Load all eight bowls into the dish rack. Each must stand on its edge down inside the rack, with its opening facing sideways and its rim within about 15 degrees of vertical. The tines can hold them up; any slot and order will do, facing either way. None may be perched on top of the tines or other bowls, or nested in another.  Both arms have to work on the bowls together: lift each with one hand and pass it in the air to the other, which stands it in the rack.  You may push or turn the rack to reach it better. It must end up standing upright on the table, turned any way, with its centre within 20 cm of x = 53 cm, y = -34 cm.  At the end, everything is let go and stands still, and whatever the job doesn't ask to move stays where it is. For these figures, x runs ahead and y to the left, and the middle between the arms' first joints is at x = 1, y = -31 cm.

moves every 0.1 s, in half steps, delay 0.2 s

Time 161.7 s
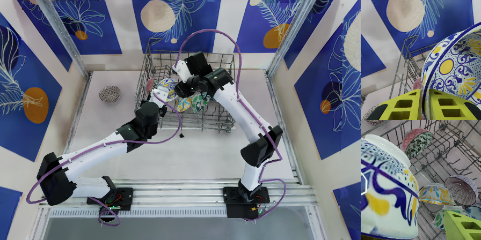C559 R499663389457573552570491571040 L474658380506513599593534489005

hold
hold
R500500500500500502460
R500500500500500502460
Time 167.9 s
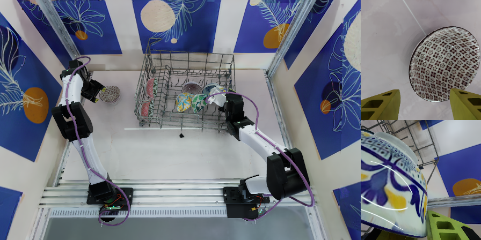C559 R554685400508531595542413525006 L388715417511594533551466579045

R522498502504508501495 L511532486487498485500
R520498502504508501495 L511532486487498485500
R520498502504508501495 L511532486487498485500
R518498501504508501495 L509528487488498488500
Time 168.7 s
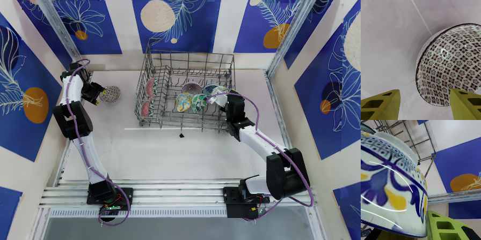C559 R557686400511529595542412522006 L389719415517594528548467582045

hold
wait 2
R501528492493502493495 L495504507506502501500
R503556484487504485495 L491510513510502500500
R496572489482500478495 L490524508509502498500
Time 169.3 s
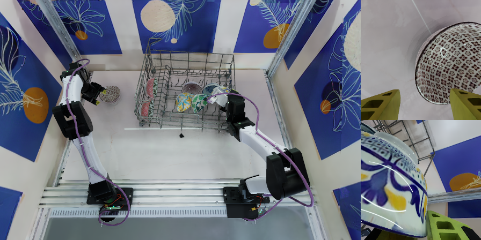C559 R557685400512529595543412521006 L389719415517594528547467582045

R486574497476494475495 L489538504506500499500
R480556506482490478495 L495542503
R480542510487488483495 L505542507504502501500
R484526511490490488495 L508530510
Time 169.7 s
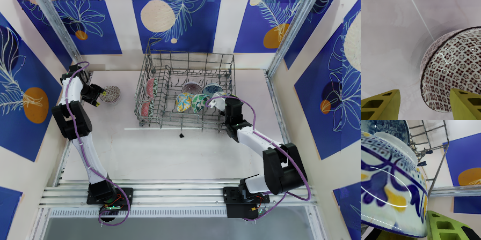C559 R558697399516537591535411530006 L388724415519594528546466582045

R486516512494490491495 L508520514504502501500
R486502510497492493495 L508518510
R486494508501492496495 L509516508
R484492507500492498495 L507516505
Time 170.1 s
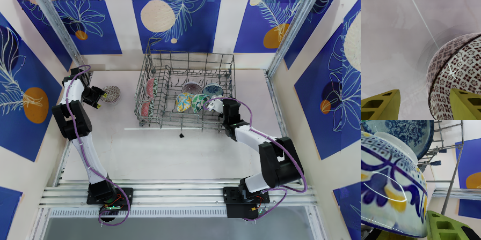C559 R558702400517541590531411535006 L388726415519594529546466582045

R486492508500492498495 L507516505
R486494508500492498495 L507516505
R486494508500494498495 L509516506
R487494506 L507516503
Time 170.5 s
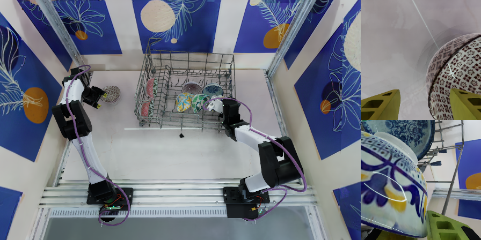C559 R558702400517541590530411535006 L388726415518594529546465582045

R489492506 L506514501
R491490504 L506508501
R491492504 L506502501
R492496500 L504500501
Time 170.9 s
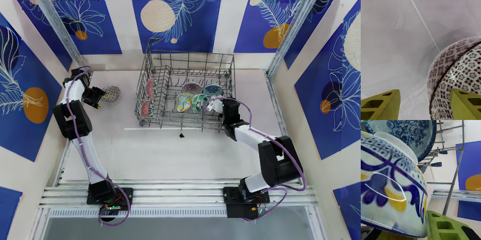C559 R558701401516540590529411535006 L388728416519594529546465582045

R494500499
hold
hold
hold
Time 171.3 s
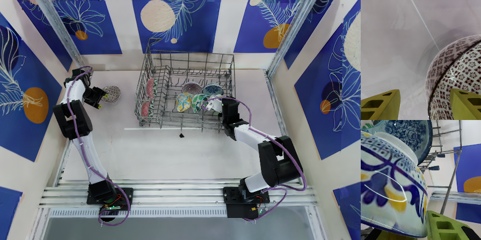C559 R557701401515540591529411535006 L388728416519594529546465582045

hold
R487512504491484492495 L500498498500500500460
R474524507482468486495 L500498498500500500460
R473524513479464484495 L498498498500500500476
R481524515479466484495 L498498498500500500495
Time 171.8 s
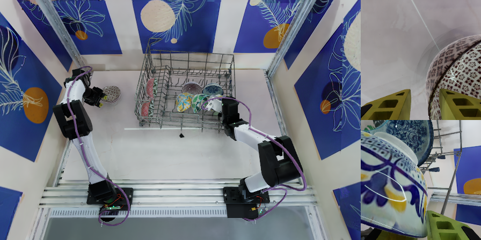C559 R555701401512540591526411536006 L388728416519594529546465582015

R484520511483472491495 L498498498500500500495
R488516508487480493495 L498498498500500500495
R491512506491486496495
R493508505492490499495
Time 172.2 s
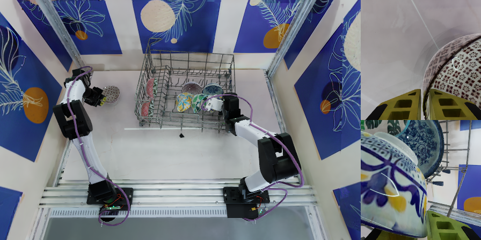C559 R553702404504546589515412545006 L388729416519594529546465581005

R495508503494492501495
R496508501496492501495
R496506501498494502495
R496506499497494504495
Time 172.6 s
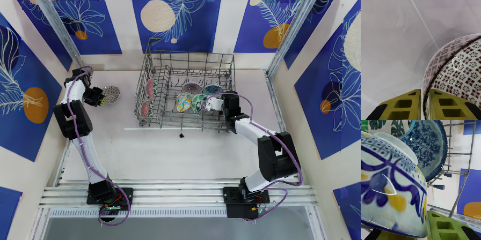C559 R553702405503548588511413547006 L388729416519594529546465581005

R496506499497496504495
R496506499
R496504499
R496504499
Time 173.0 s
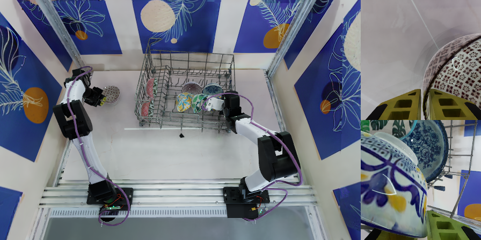C559 R553702405501548588511413548006 L388729416519594529546465581005

R496504499
R496502499
R496502497
hold
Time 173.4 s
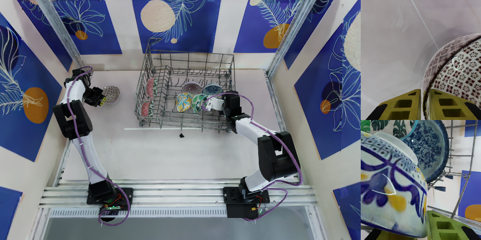C559 R553703406501548587511413548006 L388729416519594530546465581005

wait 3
R500498500500498500525 L505480487492500499495
R504492503500500500525 L509462473487500495495
R506492501500502500518 L504428489495506503495
R515500499499506496500 L494398511506510511495
R529494489509512483500 L491362547528516524495
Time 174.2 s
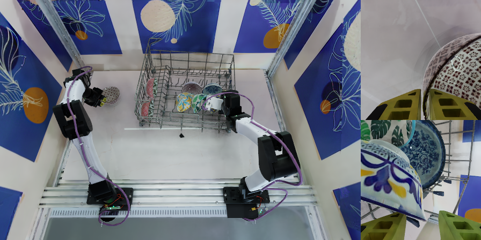C559 R551700407496547588512413547030 L390727412521595523545469584005

R538478483520518469500 L491340570540522534495
R540476473525518464500 L507334569545526539495
R540480461524520462500 L518320568549528544495
R537500454513516464500 L525316560552528547496
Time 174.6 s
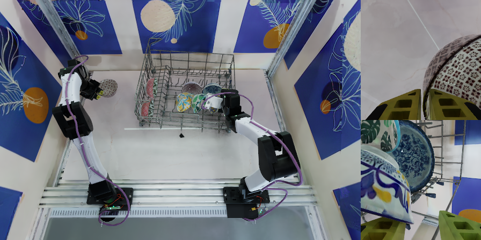C559 R550699407497543590509410543030 L389712418515594532553465577005

R534520447505514464500 L528302554555528551496
R538514450497514471500 L536290548561526552495
R543498457496514477500 L540274546567526555496
R546478462495514485500 L550262538571524556496
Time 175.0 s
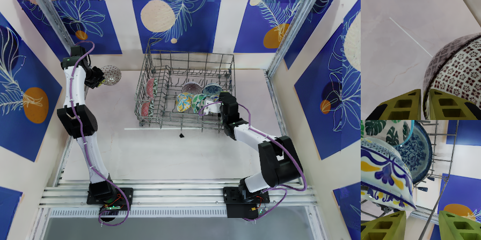C559 R550698401502536593497407537030 L397694426505589546572465560005

R546482460490514490500 L556250539577522555496
R530478461486514510500 L565252533579520556496
R513468464486514530500 L572252526581518554496
R486454469488512551500 L581262515580514552496
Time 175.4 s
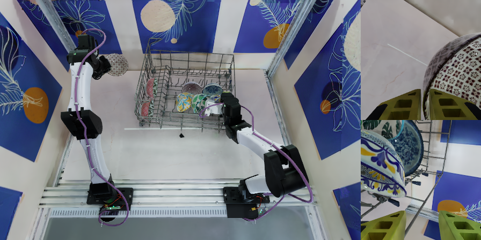C559 R551692398502535594497406535030 L408676429498581559586471543005

R462452473488508563500 L585272504580510548496
R442466471483504568500 L594298487575508545496
R437480470476502571500 L598318478572506540496
R437490466470504570500 L600342466569504535496
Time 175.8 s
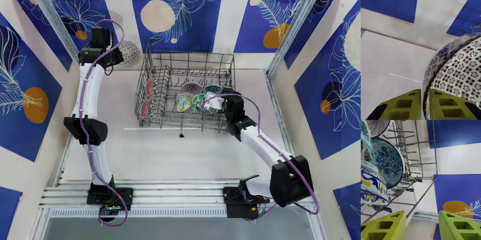C559 R545680396493534594521409535030 L426657428493566575596484523005

R437492466468504571500 L600360458565502531496
R438492464465504569500 L590386444562500526496
R438496462461504568500 L581400436559500519496
R438500460457504565500 L565416427558498517496
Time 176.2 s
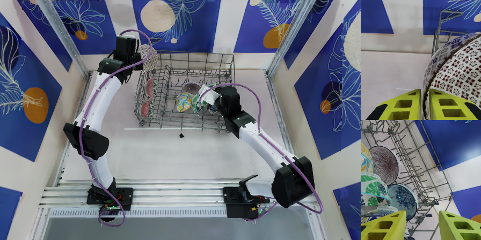C559 R530672393473536589553429546030 L451655418493555583600504505005

R437504457453506564500 L555420423557496513496
R439506456450506560500 L544428419555494508496
R443508455447504555500 L539436414554496506496
R453506458451504546500 L526436417553496502496
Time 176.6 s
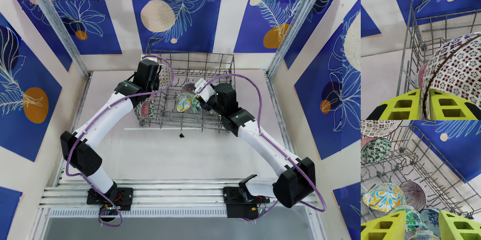C559 R519666388457537583570455556030 L464663403494551586598520495005

R462506462454504536500 L518432424549496499496
R473510468465504524500 L510416445547494491496
R484512477473506515500 L507406461543494486496
R497520485479508504500 L502400480540490481496
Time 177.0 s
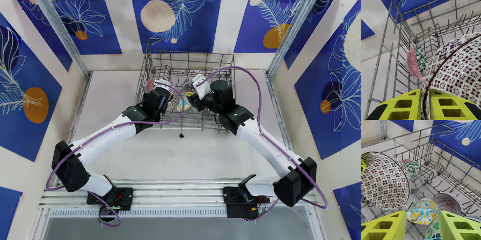C559 R507659381442537573575489565030 L473672384497544590593535486005

R505522493484508499500 L496400491539488479496
R510526500489508496500 L491402502535486476496
R514532503489508492500 L488406508533486476496
R516534503492508490500 L488404510531486475496
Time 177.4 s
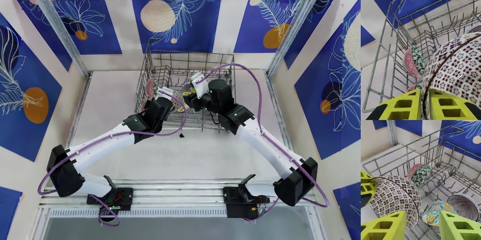C559 R505657378439537570575497566030 L474672380499540591592537485005

R515534505492510490500 L490406510531488477496
R515532505494510491500 L490406508531488477496
R515530505494510491500 L490406508531488477496
R513526505496508491500 L490414508529488477496
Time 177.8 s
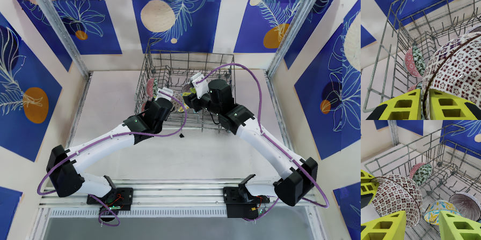C559 R505658378439538569575499566030 L474671380499539592592537485005

R509522504497506493500 L496430509522490480496
R506516503499504496500 L502450509515494485496
R504512501 L507468507510498490496
R502510500 L509480506506500491496
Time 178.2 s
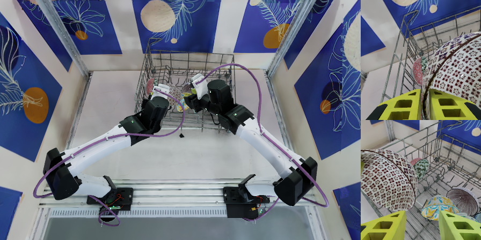C559 R506659378442541571577498564030 L472663381496531595594533493005

R500508500 L507492503
L506498503
L504502501
L504506501
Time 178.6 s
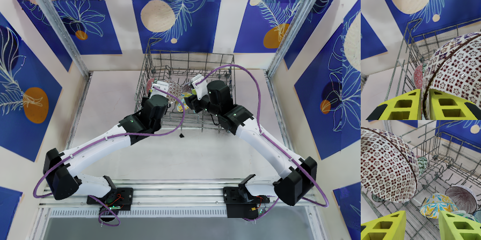C559 R507661379443542571577497563030 L473659381497527596596529495005

L504508501
L504508501
L504508501
L504508501
L504508501
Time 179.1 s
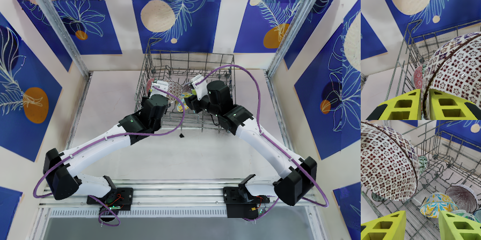C559 R507661378443542571577498563030 L473659381497526596596528496005

L504508501
L504508501
R500512502489506494510 L504506501
R501528506476514487510 L502508500
R487512514476514487506 L502506500
R478480520483514493500 L502506500
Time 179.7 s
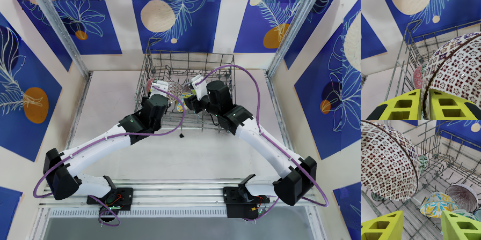C559 R506663379444544570577498563037 L473659381497526596596528496005

R472470529492510499500 L500506500
R471476537496508501500 L500504500
R481494533496506499500
R489504524494506499500
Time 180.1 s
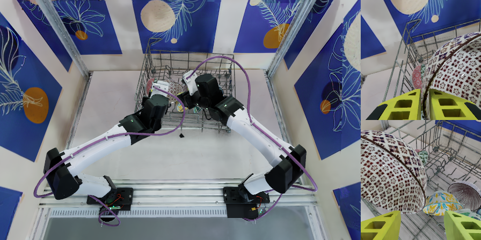C559 R501662383448551569579499561040 L473659381497527596596528495005

R498496512
R503484507
R504478503
R504480503
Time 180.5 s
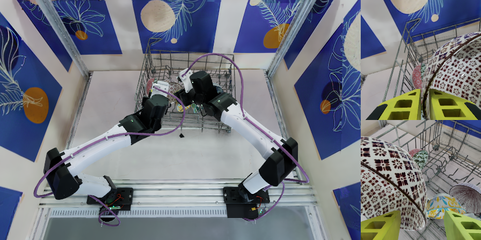C559 R498665386450553568580499560040 L473660381497527596596528495005

R506480503
R504482503
R504484503
R504496501
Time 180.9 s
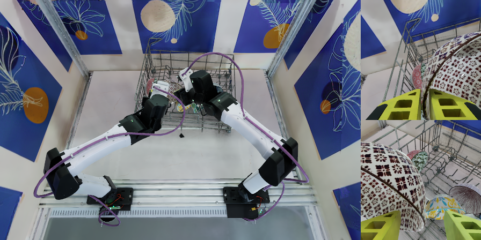C559 R498664387450553568580500560040 L473660381497527596596529495005

R502504500
R502506500
hold
hold
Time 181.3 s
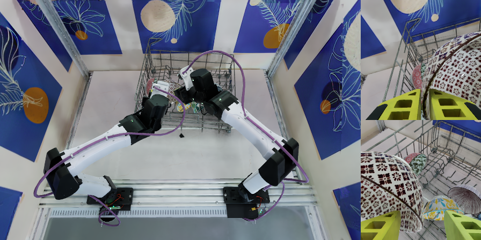C559 R498662387450553569581500558040 L473660381497527596596529495005

hold
hold
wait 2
R500496500502500500460
R500496500502500500460
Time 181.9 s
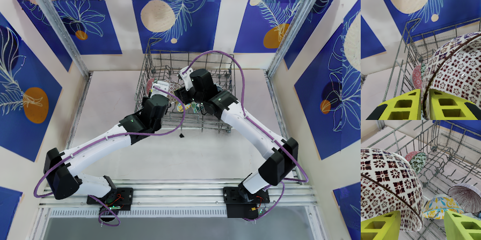C559 R498663387451553569581500558040 L473660381497527596596528495005

R500496500502500500483
R502496502
R502496502
R500496502
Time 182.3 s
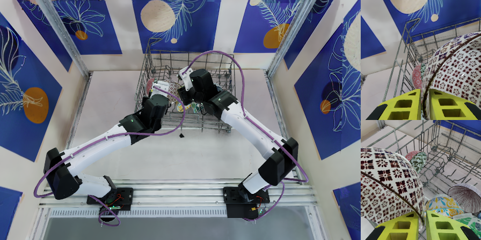C559 R498663387451554568581499559005 L473660381497528596596529494005

hold
R502496502
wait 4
L498500500500500500540
L498500500500500500540
R498496502 L498504500500500502528
R496496499 L496508499
R496496499 L496510499
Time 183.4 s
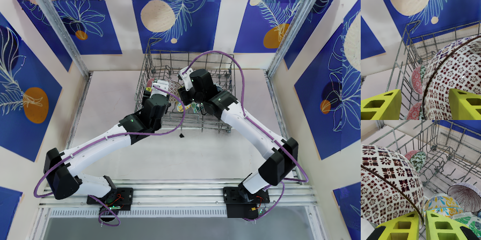C559 R499663387451554569581500558005 L474658382498526596596527495044

R498496502 L496510499
R498496502 L496510499
R498496502 L496510499
R500512543509502485497 L487508473497494507500
R502526586518506471497 L478508447494490509500
R495526625528512450497 L499506420487510504500
R497510646536516440497 L518504408482528499500
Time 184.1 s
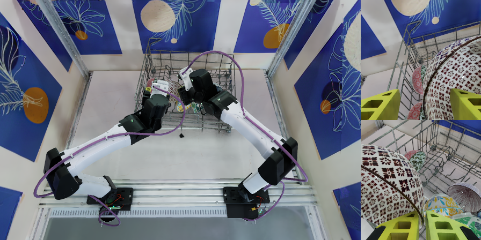C559 R498665388453555569582498558005 L474658381497526596596528496045

R497482636543518433497 L510506427479538492500
R502466616546518429497 L504518448476542489500
R507466593542520427497 L500530467473544491500
R504476576537520422497 L500540480473544491500
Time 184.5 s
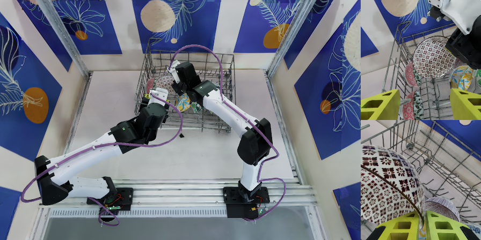C559 R495671412476554581580464548005 L475654368512530595596522481045

R495488558531522420497 L504542480475544493500
R495496546528524418497 L509538475477548492500
R489502535526526426497 L510530469481548492500
R486504530527528434497 L506524467483546491500
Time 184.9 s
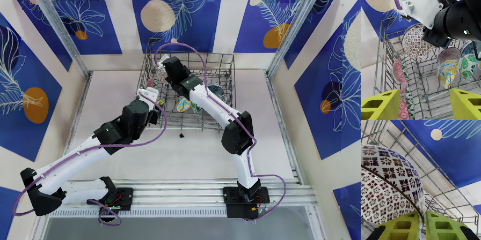C559 R493670424501543590565431533005 L472655367529536589593512465045

R480522519521520453497 L504520466485542491500
R476540508514514470497 L502518466487538491500
R489548496506508479497 L502518468489530494500
R499556494499508482497 L502518470491526496500
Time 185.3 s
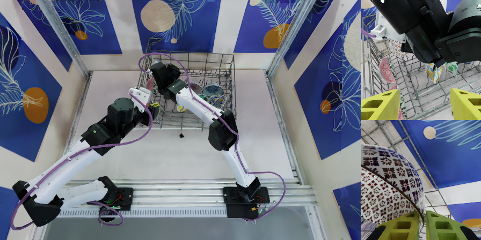C559 R489675428516533593549415522005 L470655365542537583588505453045

R505554493497506483497 L503520474492520499500
R505540493497506485497 L501520482494514501500
R503526493498504489497 L505522485493512503500
R503516493498504489497 L504520489493510503500
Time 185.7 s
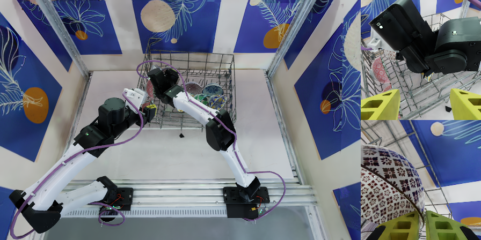C559 R488682428519532593545413521005 L468655362549537579585501447045

R501514494500504490497 L504520489495510503500
R503514493498504489497 L504518491495508503500
R503514493498504489497 L504518491495508503500
R503516493498504489497 L504518491496508501500
